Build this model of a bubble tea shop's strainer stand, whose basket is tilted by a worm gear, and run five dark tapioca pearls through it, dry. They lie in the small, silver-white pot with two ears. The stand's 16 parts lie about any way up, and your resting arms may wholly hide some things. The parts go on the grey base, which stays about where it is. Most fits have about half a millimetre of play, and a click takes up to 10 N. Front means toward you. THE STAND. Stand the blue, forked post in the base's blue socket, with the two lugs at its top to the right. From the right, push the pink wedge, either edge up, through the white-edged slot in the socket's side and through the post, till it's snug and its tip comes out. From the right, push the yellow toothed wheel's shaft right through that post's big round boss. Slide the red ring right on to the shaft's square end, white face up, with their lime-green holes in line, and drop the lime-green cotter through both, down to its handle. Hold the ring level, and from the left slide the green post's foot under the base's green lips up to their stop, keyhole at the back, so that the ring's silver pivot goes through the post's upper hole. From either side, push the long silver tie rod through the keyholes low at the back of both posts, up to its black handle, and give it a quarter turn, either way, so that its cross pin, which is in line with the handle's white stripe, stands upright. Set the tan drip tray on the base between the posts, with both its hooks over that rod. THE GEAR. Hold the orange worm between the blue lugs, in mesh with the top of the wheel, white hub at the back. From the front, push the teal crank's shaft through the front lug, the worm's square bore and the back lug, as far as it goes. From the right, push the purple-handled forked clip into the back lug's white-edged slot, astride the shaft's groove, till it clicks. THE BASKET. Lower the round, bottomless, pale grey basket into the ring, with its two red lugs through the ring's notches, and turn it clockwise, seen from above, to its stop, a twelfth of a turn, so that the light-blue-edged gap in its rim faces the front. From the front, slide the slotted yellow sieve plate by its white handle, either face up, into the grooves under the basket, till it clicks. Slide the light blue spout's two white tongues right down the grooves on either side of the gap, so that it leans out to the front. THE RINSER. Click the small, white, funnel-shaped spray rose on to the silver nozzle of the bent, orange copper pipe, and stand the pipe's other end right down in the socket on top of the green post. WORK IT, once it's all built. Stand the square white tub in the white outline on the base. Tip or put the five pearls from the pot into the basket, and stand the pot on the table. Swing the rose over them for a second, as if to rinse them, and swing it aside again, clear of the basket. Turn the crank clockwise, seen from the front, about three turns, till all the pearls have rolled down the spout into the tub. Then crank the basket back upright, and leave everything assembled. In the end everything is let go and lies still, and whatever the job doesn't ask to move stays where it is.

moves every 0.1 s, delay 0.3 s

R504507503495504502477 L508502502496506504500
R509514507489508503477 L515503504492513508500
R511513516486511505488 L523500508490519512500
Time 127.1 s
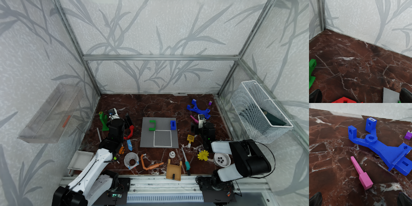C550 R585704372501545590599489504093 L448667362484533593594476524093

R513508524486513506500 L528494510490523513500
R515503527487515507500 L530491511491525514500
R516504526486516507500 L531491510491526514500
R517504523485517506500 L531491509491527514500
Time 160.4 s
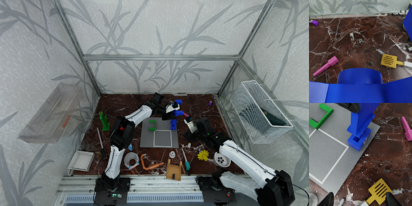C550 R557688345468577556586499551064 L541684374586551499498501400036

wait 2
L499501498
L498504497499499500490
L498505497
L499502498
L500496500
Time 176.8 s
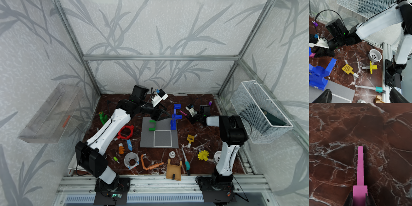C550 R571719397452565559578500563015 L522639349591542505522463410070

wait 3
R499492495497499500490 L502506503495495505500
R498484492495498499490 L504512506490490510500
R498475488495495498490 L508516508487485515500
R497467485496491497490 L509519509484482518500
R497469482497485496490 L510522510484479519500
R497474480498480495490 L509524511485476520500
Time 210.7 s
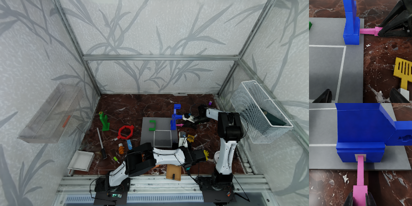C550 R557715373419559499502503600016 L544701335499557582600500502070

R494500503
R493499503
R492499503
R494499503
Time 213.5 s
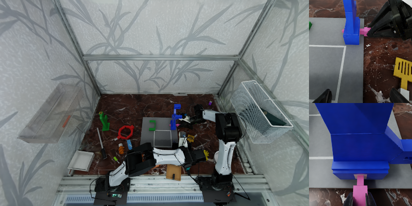C550 R550715373419559501503503600016 L544701335499557582600500502070

R495498499499499502490
R497499500499500501490
R499500500499500500490
hold
hold
hold
hold
hold
R499500501
R498500501
R499500501
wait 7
R499500501500500500540
R499499501500500500540
R500500501500500500539
R505506497499501499511
R507507496498501499505
R505507495
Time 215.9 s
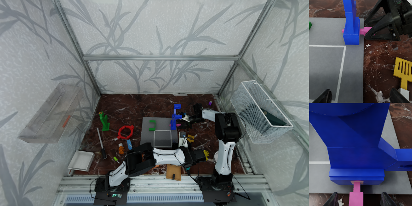C550 R548713374418558501503502600056 L544701335499557582600500502070

R505507495
R504506495
R503505497
R501504498
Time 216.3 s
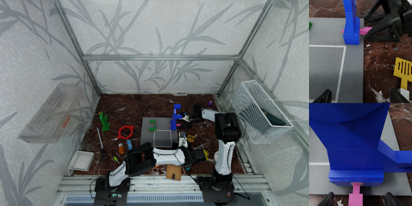C550 R548714374418557501503502600063 L544701335499557582600500502070

R500503498
R500503499
R511498493498498498500 L498499502495504505500
R521492489496497497500 L496497504489508511500
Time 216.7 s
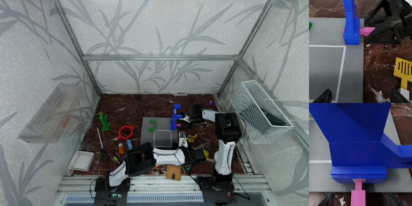C550 R549714373418558501503503600063 L544701335499557582600500502070

R531485489494500496500 L496491508484512514500
R534477492493503495500 L495482514481514515500
R530471487489507492500 L493472518480517514500
R526464481487510490500 L490466518479519513500
R522457476486513488500 L488459515479522511500
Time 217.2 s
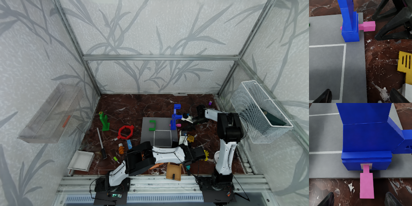C550 R555714370419559498504508600063 L544702337498564577599509495070

R521457472484515487500 L487453514479524509500
R518465466481516486500 L485451511480525507500
R518473465480518487500 L483451508481526505500
R514482471484514489500 L486462501485522503500
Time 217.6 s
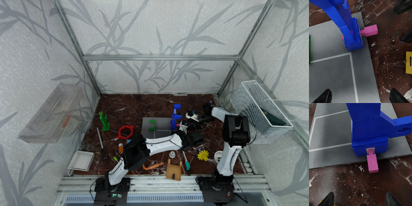C550 R564705366424565499514518597063 L541695345498578563596520478070

R514483470485515489500 L485462498486523502500
R514482469485516489500 L484460497487524500500
R512485474488513491500 L488465497490519498500
R513482472488515490500 L485460499491520496500
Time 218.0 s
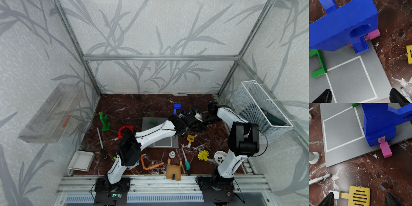C550 R568696357432573499530529591063 L536683351504587549588520458070

R514483468487517489500 L484456497491523495500
R516483461486520487500 L484452500492524493500
R517481458486521486500 L482450503494524491500
R518485458486522486500 L484457501495525490500
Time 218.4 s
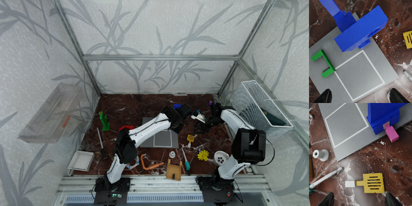C550 R571692350438578499544536582064 L531676352510592538579515441070

R518489458486522486500 L487463499495527490500
R519493458486523487500 L489466503497524489500
R519495459486523486500 L491466509500522488500
R519497461487524486500 L497476506501516491500
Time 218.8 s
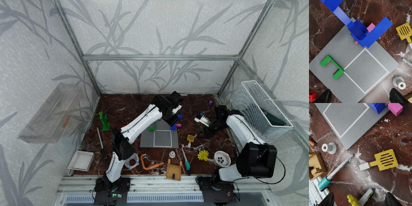C550 R575686338447585500562538569064 L525665357521593529568507427070

R518500463488524486500 L502488500500511494500
R519503466488524487500 L507497495498508496500
R519506469489524487500 L508500495498506497500
R520510479491523487500 L508499496498505497500
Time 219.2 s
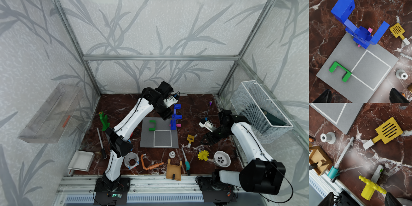C550 R579685327456590500577537552063 L520656361532591526557503418070

R519513486493522487500 L508499497498504497500
R518516490494521487500 L506499499499503497500
R517520491495520487500 L504498499
R512521495498516490500 L502498499
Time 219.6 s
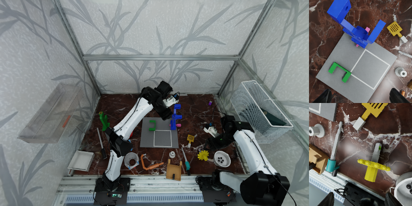C550 R584687317467595497591532528064 L520656360534591523553502415070

R508520500500512492500 L501498500
R506514505503508494500
R503511506503504496500 L500498501
R502508505504502497500
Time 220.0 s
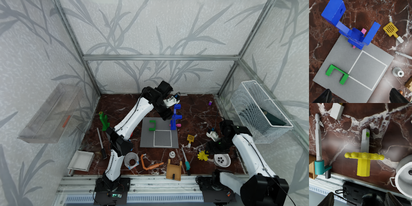C550 R587693312475596493596526511064 L522656359536591521551500414070

R501508503503501497500
R500507502503500497500
R500506502503500498500 L499498500
R500506502503500498500 L499497500
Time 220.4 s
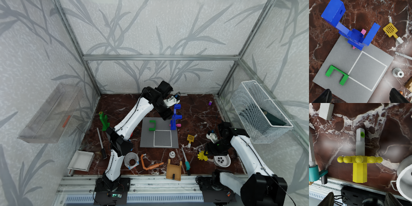C550 R587698311476597493597524505064 L522656360537591521551499414070

R500505502503500498500 L499497500
R500503503503500498500 L499497500
R501500504504501498500 L499497499
R502499505504501498500 L499497500
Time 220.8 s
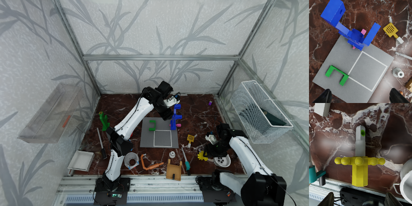C550 R587701310476597491597524506064 L522657360537591521551499414070

R502498505504501498500 L499497500
R502499505503501498500 L499497500
R502499504503501498500 L499497499
R502499504503501498500 L499497499
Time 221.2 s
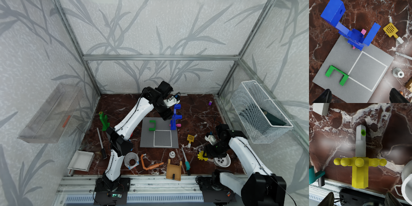C550 R586702310476597491597524506064 L522657360537591521551499414070

R502499502 L499497500
hold
hold
hold
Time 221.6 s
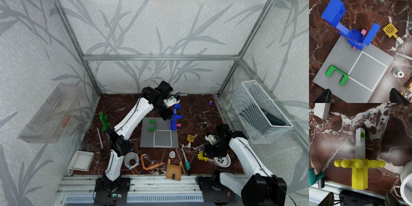C550 R587701311477597494597523506064 L522656359537590521551500414070

hold
hold
hold
hold
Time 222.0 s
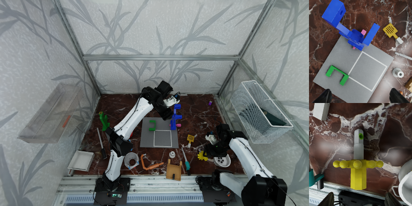C550 R587701311478597495597522506064 L522656359537590522551500414070

L500503500
L500503500
R497503503 L500503500
R494506506502501500500 L500503500
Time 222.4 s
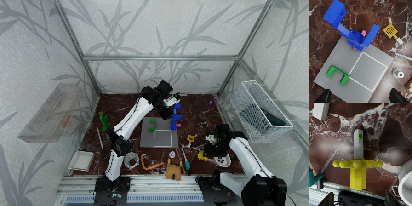C550 R587701311478597495597522506064 L522655360537590522551500414070

R494510506 L500503500
R495513505 L500502500
R496514504 L500503500
R496514503501501501500 L500502500
R496513503 L500502500
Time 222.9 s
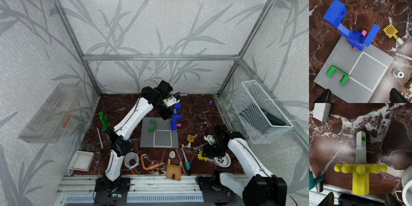C550 R586704311479598495597522506064 L522655360537590522551500414070

R497512503 L500502500
R496510504 L500502500
R497508502500500501500 L500502500
R497507500 L500502500
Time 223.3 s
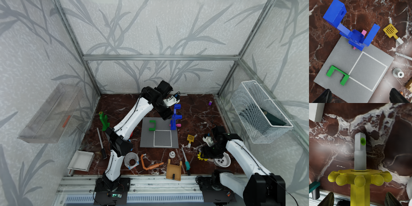C550 R585708311479598495597521506064 L522655360537590522551500414070

R497507498499499501500 L500502500
R497506498 L500502500
R497504500 L500502500
R498502501 L500502500
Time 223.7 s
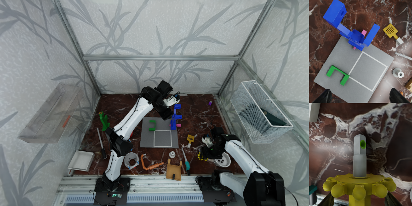C550 R584711311479598495598521506064 L522655360537590522551500414070

hold
hold
hold
hold
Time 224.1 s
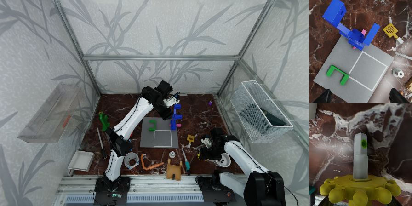C550 R584712310479598495597521507064 L522656359537590522551500414070

hold
R499500500499501501460
R499500500499500501460
R499499500499500501460
R500499500500500500475
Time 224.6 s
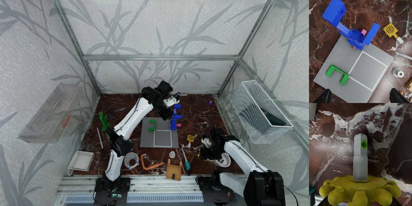C550 R584712310479598494597521507054 L522656359537590522551500414070

R500499501500500500477
R500499501500500500477
R500499500500500500477
hold
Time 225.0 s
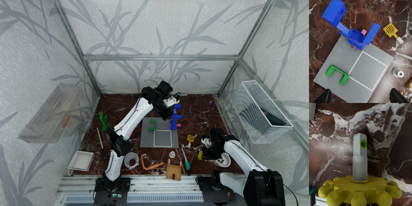C550 R584712310479597494597522507023 L522656359537590522551500414070

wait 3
R499488494497499501490
R499477487493498501490
R498461490498495502490
R497451494505491503490
R496454497513488504490
R495460498517485504490
R495470501518484503490
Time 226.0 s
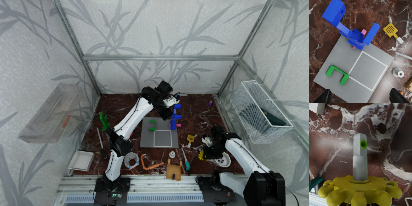C550 R583705309478597491597523508023 L522656359537590522551500414070

R495473506520483502490
R495475514522482501490
R495476520524482500490
R495478528525480500490
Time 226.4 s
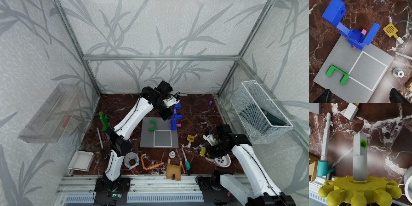C550 R582693310474596506594524523023 L522656359537590522551500414070

R494479534525479499490
R494480542526477498490
R493480547527477497490
R493481552527477497490
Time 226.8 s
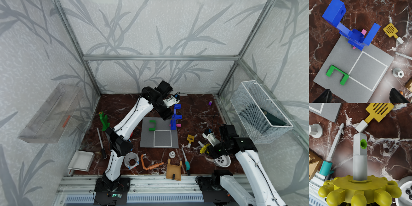C550 R581688312472594518590519540023 L522656359537590522551500414070

R493481554527477497490
R493482556527477496490
R493482557528477495490
R493483558528477495490
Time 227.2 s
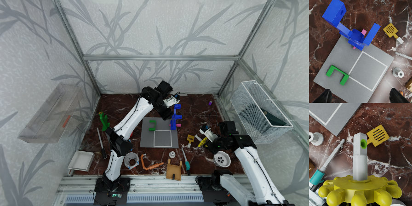C550 R579685323468590529578508562023 L522656359537590522551500414070

R494483558529477494490
R493483558529478494490
R494484557529478494490
R494484556529479493490
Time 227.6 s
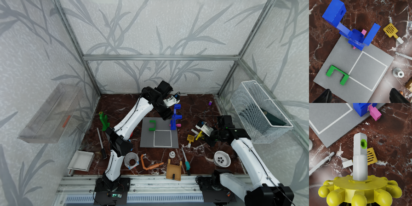C550 R577686337464586536563495578023 L522656359537590522551500414070

R494484555529479493490
R494485553529480493490
R494486551529480493490
R494486549530480492490
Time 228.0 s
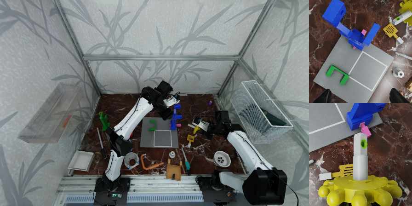C550 R576687349460581542545477586023 L522656359537590522551500414070

R495486547530481492490
R495486544531482491490
R495486540531483491490
R496490535528486491490
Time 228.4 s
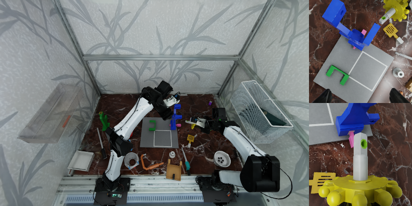C550 R574689361456575549527459587023 L522656359537590522551500414070

R496497529524488490490
R491500522517492493490
R487499518513496495490
R488495513510498497490
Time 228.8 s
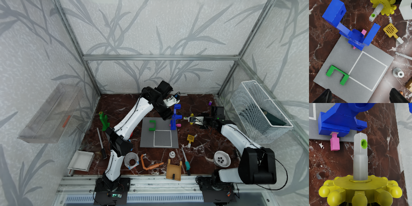C550 R573688370454567558510439579023 L522656359537590522551500414070

R490495510508499498490
R493496507506501499490
R493497506505501500490
R492498504504501500490
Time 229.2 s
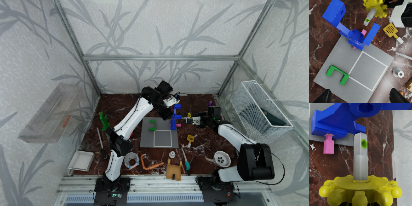C550 R569690373452564560503433574023 L522656359537590522551500414070

R492497504503501500490
R492497504503501500490
R493497505503501500490
R496497505503501500490
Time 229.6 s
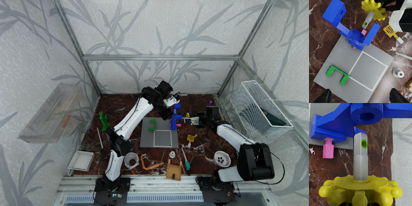C550 R566689373452564560501432573023 L522656359537590522551500414070

R499497506504502500490
R500496506504502500490
R500496506504502500490
R500496506504501501490
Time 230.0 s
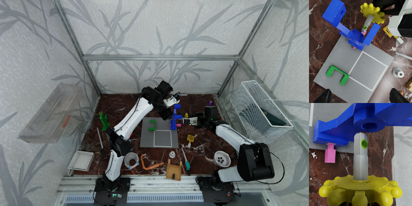C550 R564690373451564559501432574023 L522656359537590522551500414070

R500496506504501501490
R500497505503501500490
R500498504
R500500502
hold
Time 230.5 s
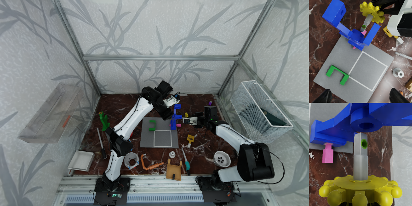C550 R564689374452563561501431572023 L522656359537590522551500414070

hold
hold
hold
R498499500500501500490
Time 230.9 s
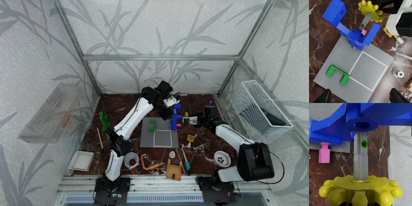C550 R564689374452562562502430571023 L522656359537590522551500414070

R497497500500503499490
R495497500
R495497501
R496496501501501500490
R496496501
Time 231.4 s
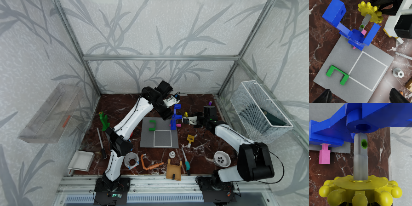C550 R564689374453562562502430571023 L522656359537590522551500414070

R497495501
R497496501
R497495500
R497496500
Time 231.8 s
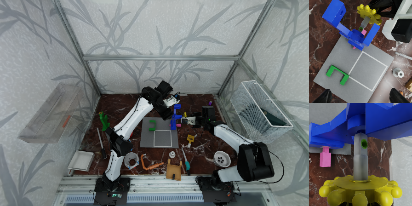C550 R562689374454563562502431572023 L522656359537590522551500414070

R497495500
R497495500
R497495500
R497495500
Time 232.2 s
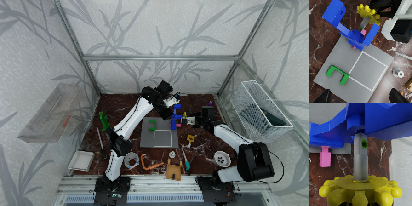C550 R562689374455563563502430572024 L522656359537590522551500414070

R497496500
R498496500
R498496500
R498496500
R498496500
R498496500
R498496500
R498496500
R498496500
R498496500
R498497500
R498498500
hold
R498499500
R502502499499500499490
R506505499498502498490
R505504498498501499490
R503504498
R505502501499503498490
R508501505500504498490
R508509499497504497490
R508518493493503495490
R508518493493503495490
R505520489492501496490
R502522485490499497490
R503515491493500498490
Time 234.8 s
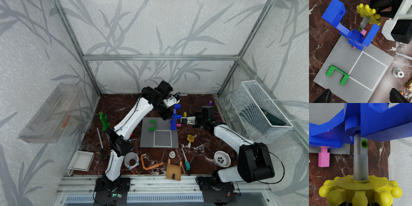C550 R562689374455563564503430571024 L522656359537590522551500414070

R503507496496501499490
R500503498498500500490
R497499500499499501490
R497499500
R497499499
R497499499
R497499500
R497499500
R497499500
R497499500
R497499500
R504499500
R509499500500498500490
R512499500
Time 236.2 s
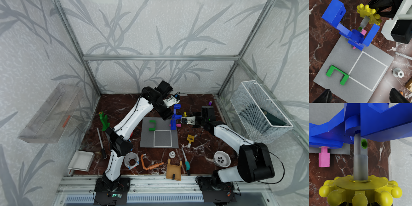C550 R562689374455563563503430572024 L522656359537590522551500414070

R515500500
R518502501
R516502501
R515503501501502497490
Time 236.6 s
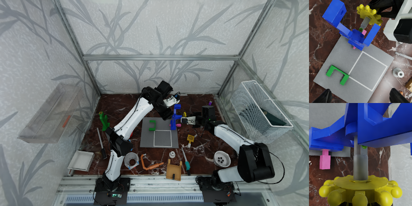C550 R561688374452562562502430572024 L522656359537590522551500414070

R515504502500503496490
R514505502500504496490
R513505502500504496490
R512505502500504496490
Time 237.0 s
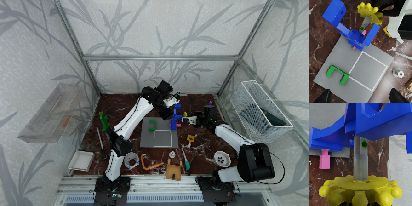C550 R562687374449561561502430571024 L522656359537590522551500414070

R511505502500504496490
R510505502500504496490
R509505502500504496490
R508505502500504496490
R507505502500504496490
R507505502500504496490
R507505502500504496490
R507505502500504496490
R507505502500504497490
R507505502500504497490
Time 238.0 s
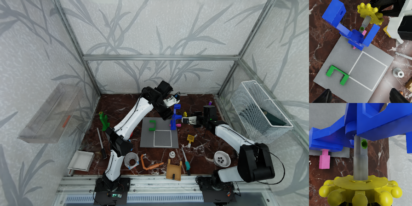C550 R562687374450561561502430571024 L522656359537590522551500414070

R507505502500504497490
R507505502500504497490
R507505502500504497490
R507505502500503497490
R514505502500503497490
R520505502500503497490
R524505501500503497490
R523505501500503497490
R520506500499503496490
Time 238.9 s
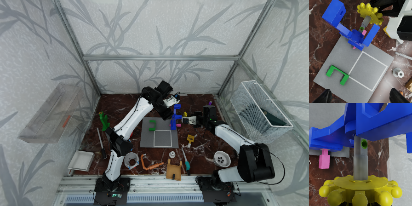C550 R562687374450561562502430571024 L522656359537590522551500414070

R517507500499504496490
R515508500499504495490
R514508500499504495490
R513508501499505495490
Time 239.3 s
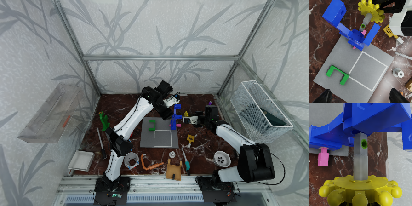C550 R563686374448560562502429570024 L522656359537590522551500414070

R512508501499505495490
R510508501499505495490
R510508502498506495490
R511508503498506495490
R509508503498506496490
